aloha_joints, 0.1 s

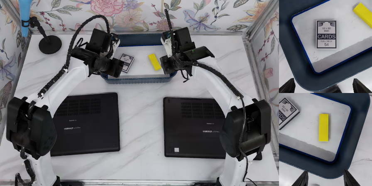R joints 21 116 99 -42 -1 -2, 478 -119 145, 49 20 -85, 39 -92 1, 48. L joints -22 116 98 -42 1 1, 471 113 138, 47 -19 -86, -39 -92 -1, 83. Camera 1 -5 862, 43 0 -90, 1 -100 0
[-0.392, 2.026, 1.710, -0.730, 0.017, 0.014, 0.88, 0.368, 2.018, 1.722, -0.727, -0.012, -0.032, 0.52]

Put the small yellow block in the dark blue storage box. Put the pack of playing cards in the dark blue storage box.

[-0.387, 1.988, 1.700, -0.722, 0.021, 0.017, 0.89, 0.362, 1.988, 1.690, -0.702, -0.015, -0.035, 0.52]
